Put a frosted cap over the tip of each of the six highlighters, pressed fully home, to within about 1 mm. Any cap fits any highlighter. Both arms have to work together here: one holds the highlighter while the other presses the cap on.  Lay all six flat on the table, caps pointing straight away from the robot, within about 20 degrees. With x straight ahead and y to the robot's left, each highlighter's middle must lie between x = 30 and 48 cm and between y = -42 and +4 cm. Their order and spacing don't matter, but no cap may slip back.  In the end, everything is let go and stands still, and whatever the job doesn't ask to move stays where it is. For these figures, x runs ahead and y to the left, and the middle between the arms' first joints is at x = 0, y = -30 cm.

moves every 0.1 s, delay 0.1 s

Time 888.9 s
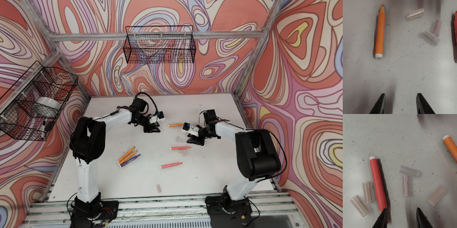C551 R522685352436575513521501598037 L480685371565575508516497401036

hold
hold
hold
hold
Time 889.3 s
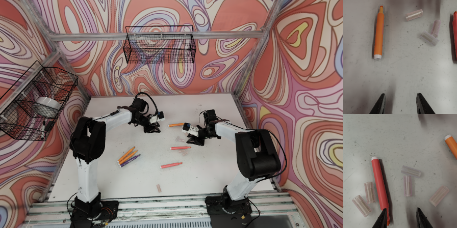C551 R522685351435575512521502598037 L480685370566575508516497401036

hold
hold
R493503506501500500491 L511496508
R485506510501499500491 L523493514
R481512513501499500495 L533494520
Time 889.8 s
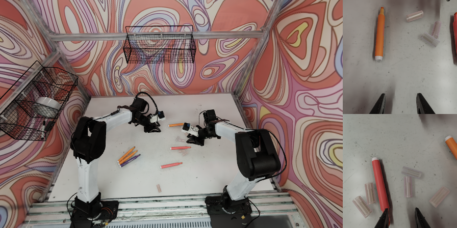C551 R520685352434575511519502598029 L483684373566574508515498401036

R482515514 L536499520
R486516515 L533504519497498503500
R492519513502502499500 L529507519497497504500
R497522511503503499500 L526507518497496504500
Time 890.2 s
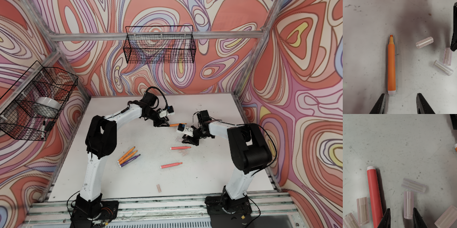C551 R514691353434574509517503598029 L497682381568573508512500401036

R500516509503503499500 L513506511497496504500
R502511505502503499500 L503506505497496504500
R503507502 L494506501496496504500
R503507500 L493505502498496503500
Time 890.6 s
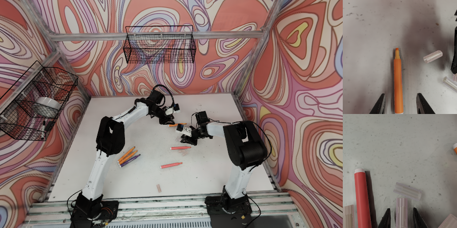C551 R513693356433573511518501598029 L502683383567574507512498401036

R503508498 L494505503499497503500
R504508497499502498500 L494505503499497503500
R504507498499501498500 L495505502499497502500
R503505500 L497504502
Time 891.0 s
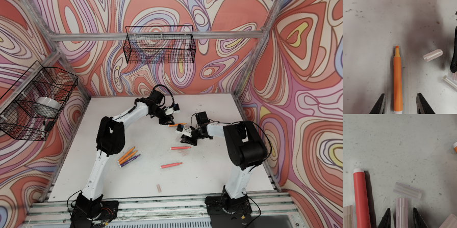C551 R514694355433573512519501598029 L502683383566575507514498401036

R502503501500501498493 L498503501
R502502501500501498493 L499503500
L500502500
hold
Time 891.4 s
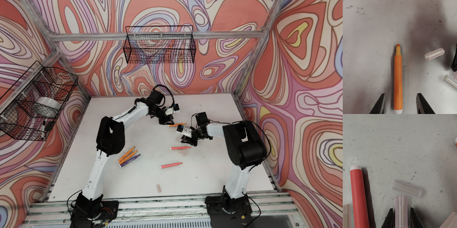C551 R514695356435575512520501598022 L501684383565576508515497401036

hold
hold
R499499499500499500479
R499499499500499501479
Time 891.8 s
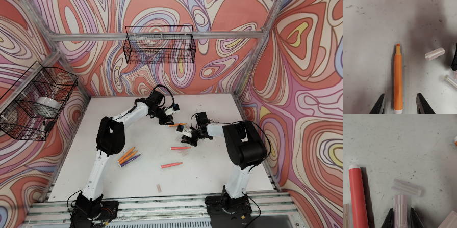C551 R514695356435575512520501598014 L501684383565575508515497401036

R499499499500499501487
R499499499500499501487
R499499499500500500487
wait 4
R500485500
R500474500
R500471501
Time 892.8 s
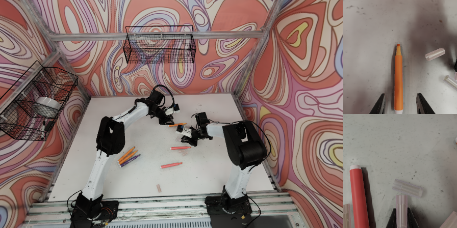C551 R515694354435576510520503598014 L501684383565575508515497401036

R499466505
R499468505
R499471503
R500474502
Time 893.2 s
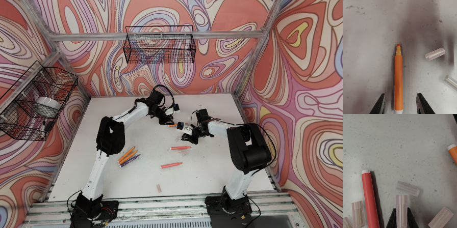C551 R514687355435575511519502598014 L501684383565575508515497401036

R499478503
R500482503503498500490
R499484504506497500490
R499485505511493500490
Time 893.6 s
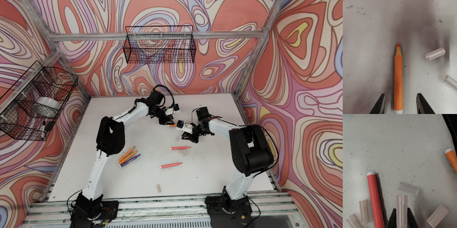C551 R514684354435576510519503598014 L501684383565575508515497401036

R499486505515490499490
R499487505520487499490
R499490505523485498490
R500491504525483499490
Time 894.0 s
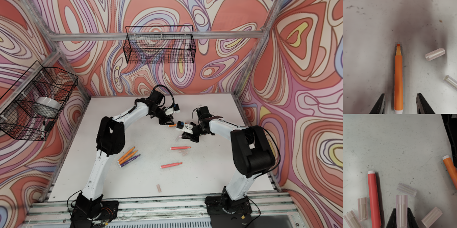C551 R514683354435575513509491599014 L501684383565575508515497401036

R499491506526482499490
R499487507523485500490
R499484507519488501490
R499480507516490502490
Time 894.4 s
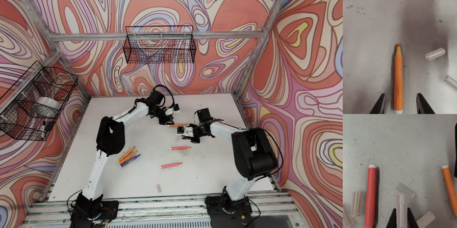C551 R514683354434573516496476597014 L501684383565575508515497401036

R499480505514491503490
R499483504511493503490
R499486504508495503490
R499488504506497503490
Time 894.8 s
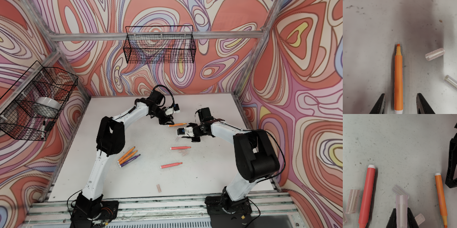C551 R514680355432571517488466593014 L501684383565575508515497401036

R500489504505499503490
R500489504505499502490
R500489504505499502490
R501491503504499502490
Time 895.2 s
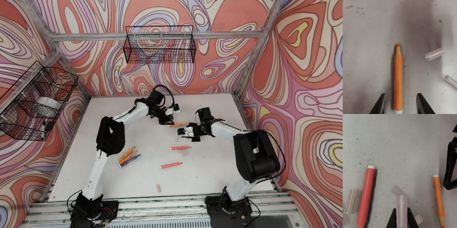C551 R513679355431570518487464592014 L501684383565575508515497401036

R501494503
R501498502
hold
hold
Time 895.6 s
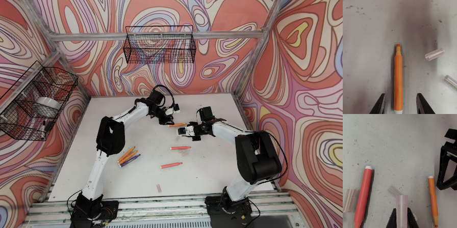C551 R514678356430569519487461591014 L501684383565575508515497401036

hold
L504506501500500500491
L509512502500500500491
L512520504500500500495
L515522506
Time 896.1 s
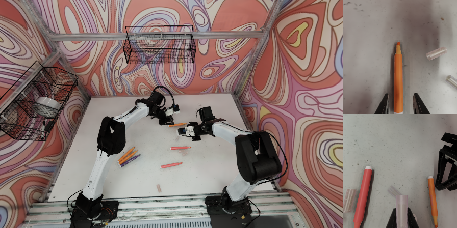C551 R514677356430569519487461591014 L501689383565576506515495401027

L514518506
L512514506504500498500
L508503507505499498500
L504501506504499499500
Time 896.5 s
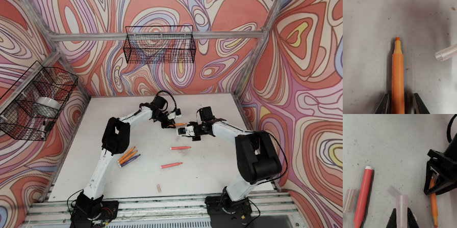C551 R514677356430569519487461591014 L504695384565576506515495401027

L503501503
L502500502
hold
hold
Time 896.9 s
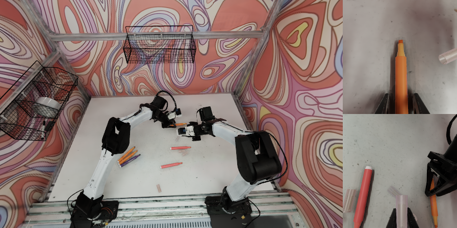C551 R514677356430569519487461591014 L505695384566575507515496401027

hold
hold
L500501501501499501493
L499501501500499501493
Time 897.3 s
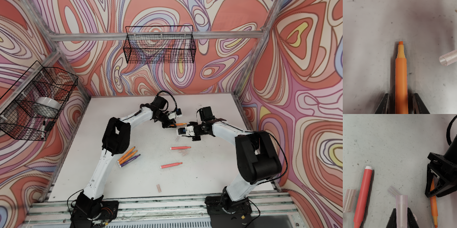C551 R514677356430569519487461591014 L505695385565575508515497401025

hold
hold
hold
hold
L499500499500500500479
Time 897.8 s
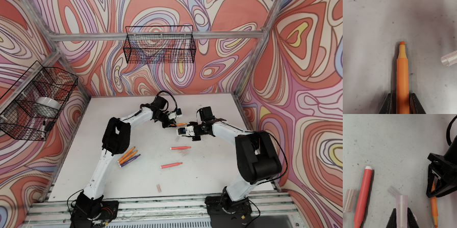C551 R514677356430569519487461591014 L505695385565575509516498401021

L499500499500500500479
L499500499499500500487
L499500499500500500487
L499500499500500500487
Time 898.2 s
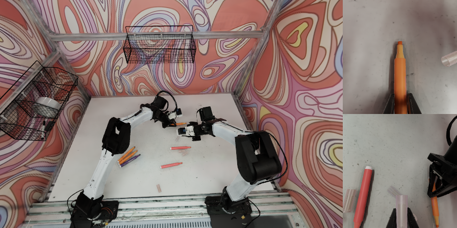C551 R514677356430569520487461591014 L505695385565575509516498401014

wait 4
L499486499
L499472499
L497463497
L496454496
L492456493502498498490
L489456491504497497490
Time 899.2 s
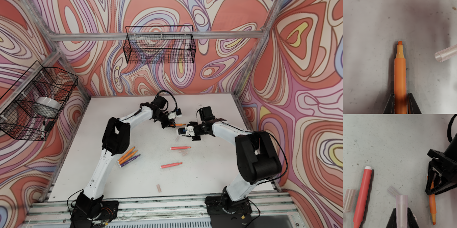C551 R514677356430569520487461591014 L504694382563578505516493402014

L481461485506495496490
L476466484507493496490
L474470483508492495490
R496500500502498500490 L474469488510492494490
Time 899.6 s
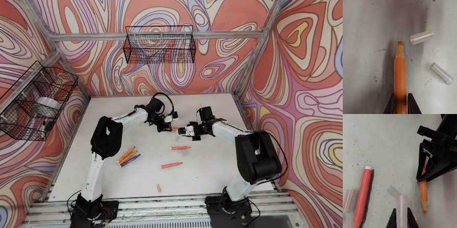C551 R514677356430569520487461591014 L495691370560580504521490403014

R491500501505496501490 L473468491511491494490
R488500502508494501490 L472469492511491494490
R489501502507494501490 L483470500510493494490
R484502500510491501490 L483472498510493494490
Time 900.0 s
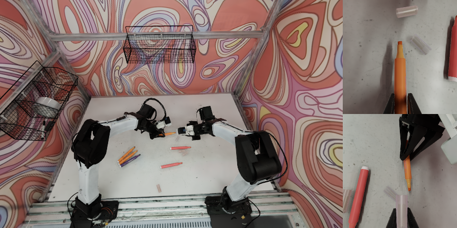C551 R513676357429567522486457589014 L485689361559580510529491405014

R479503499512489502490 L480474495510493494490
R476503499514487503490 L473477486508492495490
R473504498515485504490 L472473486509491495490
R473505498515485505490 L476472489509491495490
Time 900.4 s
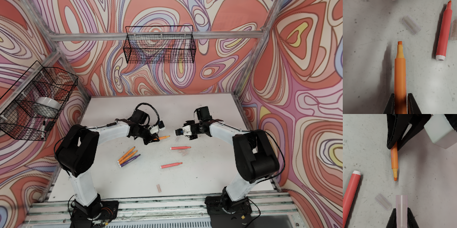C551 R507676359426563523480446582014 L477689353559579516535492407014

R474504497515485505490 L479474491509491495490
R475502497515486505490 L485473495508492496490
R477501497514486505490 L488474498508492496490
R479501496512487505490 L492474500507493496490
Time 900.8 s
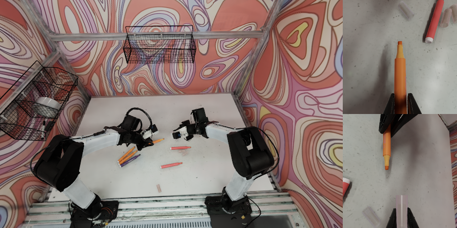C551 R501677360421557523473435571014 L470685346558579522542494410014

R482502495510489505490 L493476500507494496490
R484501494509490504490 L494478501506495497490
R488501494506492503490 L497481504506496497490
R488503493506492503490 L499482505506497497490
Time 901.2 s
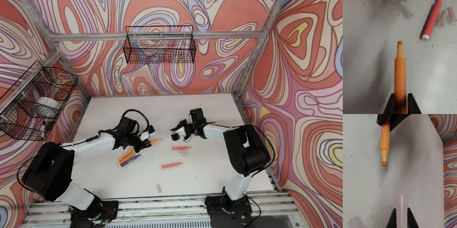C551 R498676361418553521471429564014 L468683344557578526546495412014

R487504493505492503490 L499483505505497497490
R485503494506492504490 L500482504505497497490
R484502493507491504490 L500480503506497497490
R486501494506492504490 L501482503506498497490
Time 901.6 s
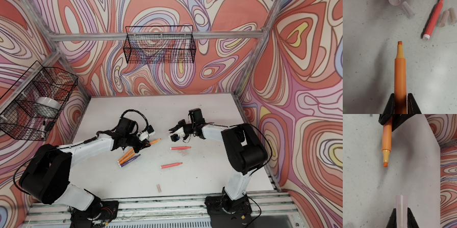C551 R496677361416550520470425559014 L467682343556578527549495413014

R489501493505493503490 L500484504505498497490
R492501493503495502490 L501485506505499497490
R493501493502496502490 L502485506505499497490
R494502493502496501490 L502485506505500497490
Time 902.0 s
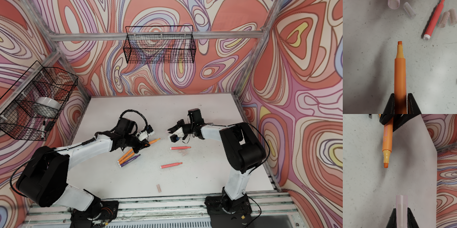C551 R494677361414548519470423556014 L467682343556578528550495414014

R494503492501496501490 L502485506505500497490
R495504493501497501490 L502486505505500498490
R498505494 L503489504504500498490
R500504496 L502494504503500499490
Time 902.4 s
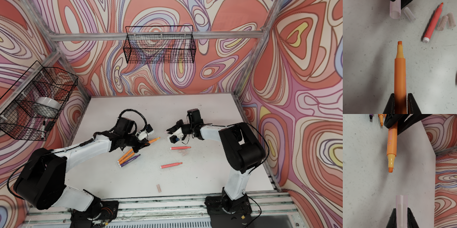C551 R493677359413546517469422554014 L467679343557576531550497414014

L501497504
L501499502
L501499502
hold
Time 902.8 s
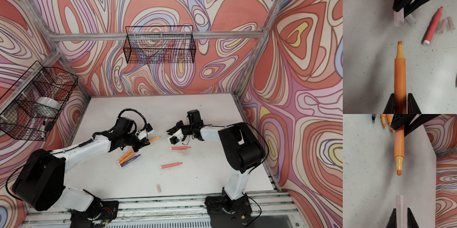C551 R493677359413546517469422554014 L467678344557576532550498414014

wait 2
R497500499
R495501498
R494501497
R494502498
R494502499
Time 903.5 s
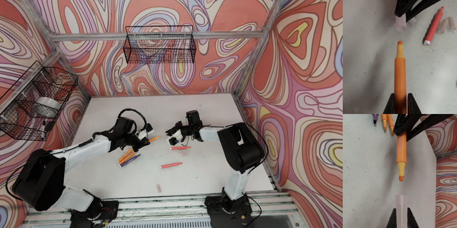C551 R491678357412546516468421553014 L467678344557576532551498414014

R495502501498503500490
R498502502498503500490
R500502504498503499490
R501503503499503499490
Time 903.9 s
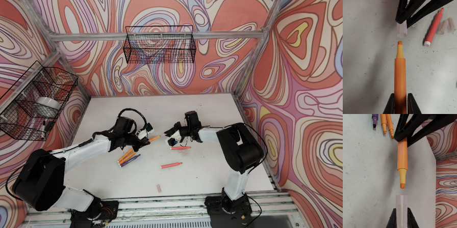C551 R490677357412545515469421553014 L467678345557576532551499414014

R501503503499503499490
R501503503499503499490
R501502503499503499490
R501502503
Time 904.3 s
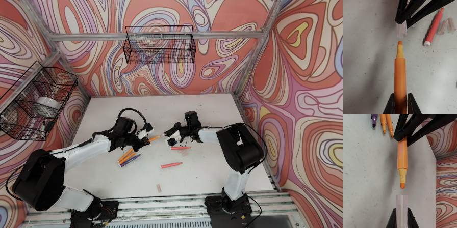C551 R490678357412545516469422554014 L467678345557576532551499414014

R501501502
hold
hold
hold
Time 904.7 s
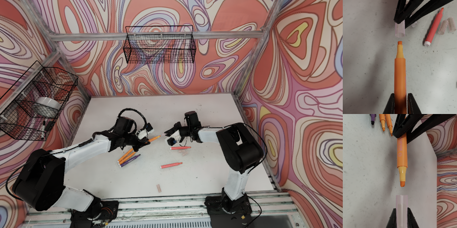C551 R490678358413546518470422555014 L467678345557576532551499414014

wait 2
R498500499
R496500497
R493500496
R491499495
R490499495
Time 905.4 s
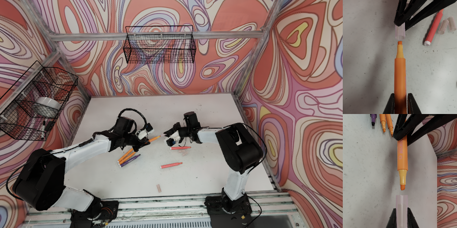C551 R488678357413546518470422554014 L467678344557576532551498414014

R489500494
R489500493
R488500493
R487500493
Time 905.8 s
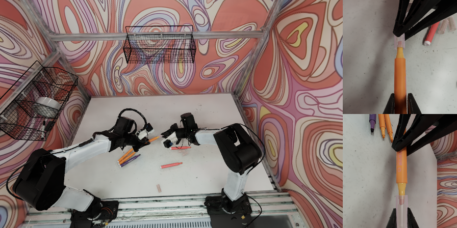C551 R484678354413546517470421554014 L467678344557576532551498414014

R487500493
R485500491
R482499490
R479498489 L501498501
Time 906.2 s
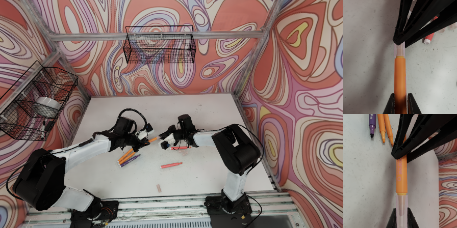C551 R482679353414547518470423556014 L466679344556577531550498414014

R480496490 L503497502
R479494489502496502490 L505495503502500497490
R478492488502495502490 L506494503502500497490
R478492487502495502490 L506494503502501496490
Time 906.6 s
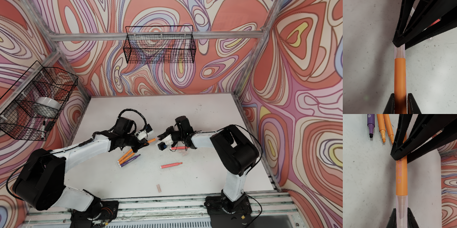C551 R480680352415549521470424558014 L465680343554579530551498414014

R477491486503494503490 L507493504503501496490
R475490485503493503490 L509492504503501495490
R474489484503493504490 L510492505504501495490
R475489484503492505490 L510491505504501495490
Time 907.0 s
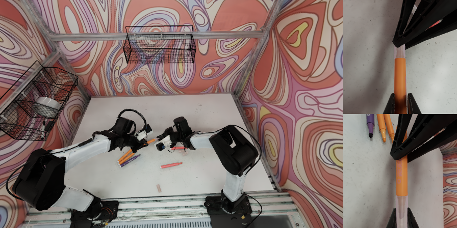C551 R479681352417551523470425559014 L464680343553580530552498415013

R476488485503491505490 L511490505504502494490
R477487484503490505490 L512490505504502494490
R477486485504490505490 L513489505505502493490
R478486485504490505490 L513489506505502493490
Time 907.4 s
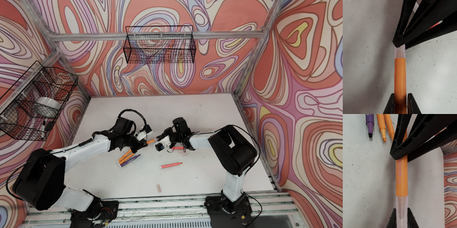C551 R478682352417551523471425559014 L464681343552580530552498415013

R478486485504490505490 L513489506505502493490
R478486485503490505490 L513489506505502493490
R478486485503490505490 L513489506505502493490
R478486485503490505490 L513489505505502493490
R491486492503490505490 L513489506505502493490
R504486499503490505490 L513489506505502493490
R508486500503490505490 L513489506505502493490
R510487501503491505518 L512490505505502494490
R509489500501492504517 L509491504504503495490
R510489497500493503515 L507493502503504496490
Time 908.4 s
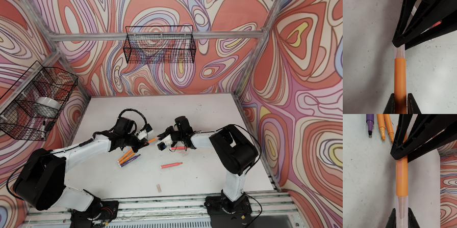C551 R481680353415548521470423556030 L467678345556576533552498415013

R509488496500495502500 L501499498
R516485494500496501500 L487504503500495501490
R523481492500497501500 L474508508500488502490
R523484494498501500506 L461514512499481503490
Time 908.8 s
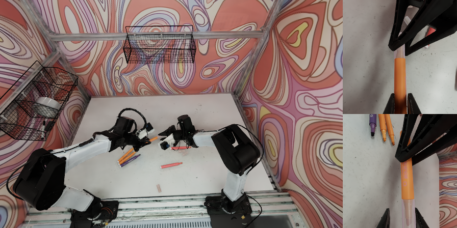C551 R483679353414547519470422555031 L468678345559574532550498413013

R519490495496504499506 L450516516498475503490
R512495496496504499500 L456514514498477503490
R513497500494510498500 L457514513497476503490
R517496505492516497500 L455515513497476503490
